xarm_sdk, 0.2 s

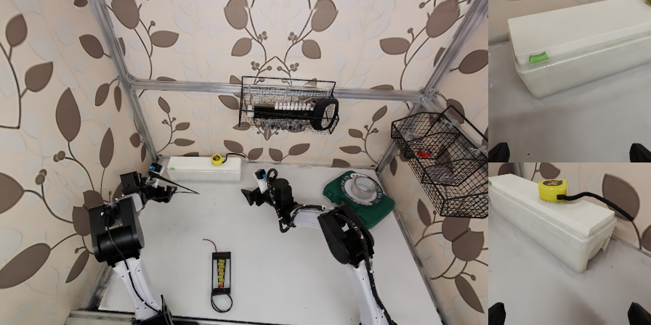R 523 63 88, 68 68 -26, 71 -71 -1, 92. L 496 431 89, 79 -28 -55, -32 -95 1, 92. Camera -107 63 872, 70 4 -72, 6 -100 1
right.set_servo_cartesian([523.0, 62.6, 88.0, -178.7, -74.8, 43.7])
right.set_gripper_position(841)
left.set_servo_cartesian([496.5, 430.9, 88.5, 178.6, -56.9, -17.7])
left.set_gripper_position(844)

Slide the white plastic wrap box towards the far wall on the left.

finish()
